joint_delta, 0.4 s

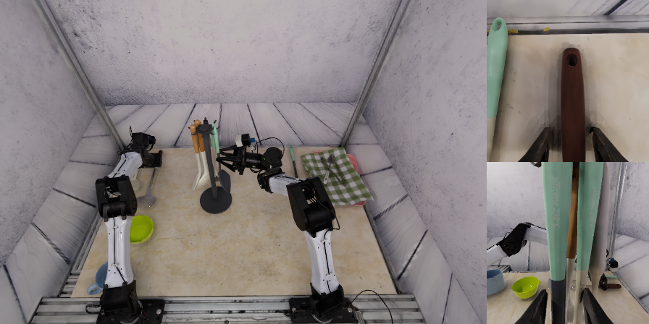R joints 21 127 83 71 -65 25, 437 23 272, 4 98 20, 100 -4 1, 31. L joints 7 151 131 -38 4 6, 633 373 20, 56 0 -83, 0 -100 0, 40. Camera -148 -54 891, 67 0 -74, -1 -100 0

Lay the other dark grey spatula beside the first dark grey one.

R500500501498502496496 L500499500500500500501
